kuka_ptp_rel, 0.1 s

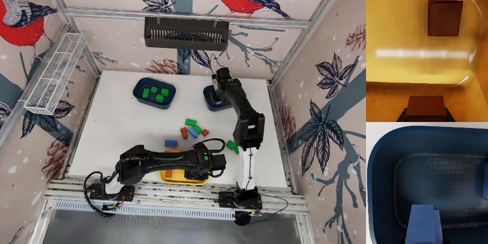R joints 13 131 118 -54 2 -9, 531 -200 93, 38 3 -92, 33 -94 10, 23. L joints -77 120 100 -72 0 -77, 88 -78 74, -1 5 -100, 0 -100 -5, 31. Camera -121 -16 978, 48 1 -88, 6 -100 2

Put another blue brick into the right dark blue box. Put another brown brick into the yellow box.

R: PTP_REL {A1 -0.05, A2 0.25, A3 -1.29, A4 1.74, A5 -0.04, A6 0.13}
R: GRIP(0.0)
L: PTP_REL {A1 0.05, A2 0.30, A3 -1.56, A4 2.00, A5 0.08, A6 0.04}
L: GRIP(0.0)
